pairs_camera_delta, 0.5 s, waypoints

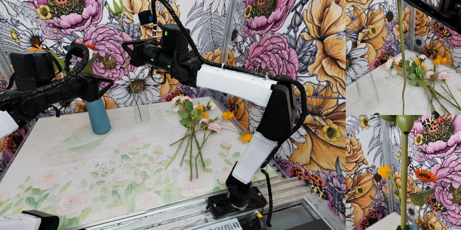R -153 -226 584, -85 -41 33, 50 -45 74, 2. L -214 -106 567, 57 -32 76, 82 32 -48, 45. Camera 633, 0 -82 -57

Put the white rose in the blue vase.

R: grip=-2 | L: position x=+38 y=-44 z=+40 rotation rx=-0.4 ry=+2.1 rz=-3.2 grip=+1
